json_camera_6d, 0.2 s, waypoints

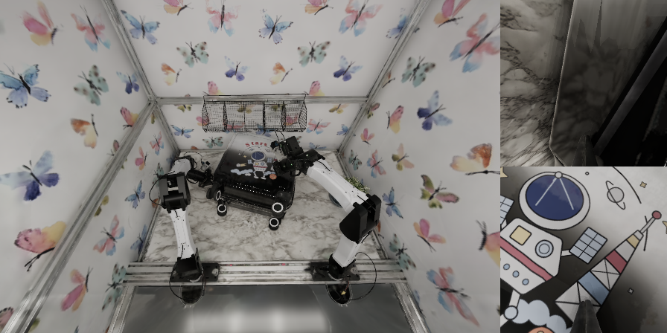R 130 2 840, -29 11 95, 86 -40 31, 0. L -190 88 982, 80 34 50, 60 -54 -59, 0. Camera 897, 0 -63 -78
{"right": {"position": [0.130, 0.002, 0.840], "rotation": [-0.409, -0.912, -0.024, 0.864, -0.395, 0.313], "gripper": 0.000}, "left": {"position": [-0.190, 0.088, 0.982], "rotation": [-0.070, -0.771, 0.633, 0.602, -0.539, -0.589], "gripper": 0.000}}

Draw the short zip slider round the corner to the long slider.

{"right": {"position": [0.127, 0.005, 0.844], "rotation": [-0.414, -0.910, -0.019, 0.862, -0.398, 0.314], "gripper": 0.000}, "left": {"position": [-0.198, 0.086, 0.955], "rotation": [-0.089, -0.792, 0.604, 0.595, -0.529, -0.606], "gripper": 0.000}}
